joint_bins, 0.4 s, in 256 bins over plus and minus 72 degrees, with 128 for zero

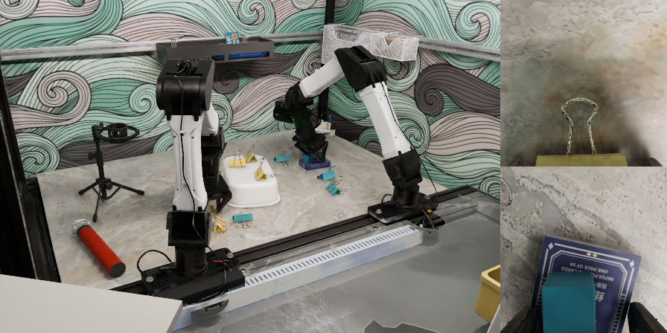R joints 13 123 86 -57 26 97, 386 -290 34, 4 -44 -90, -99 -12 1, 53. L joints -33 92 42 -28 -7 -29, 246 169 14, 23 -2 -97, -6 -100 0, 73. Camera -756 567 603, 81 -43 -39, -47 -88 0

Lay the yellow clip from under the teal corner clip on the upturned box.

134 109 126 121 131 114 143 128 126 128 127 127 128 104
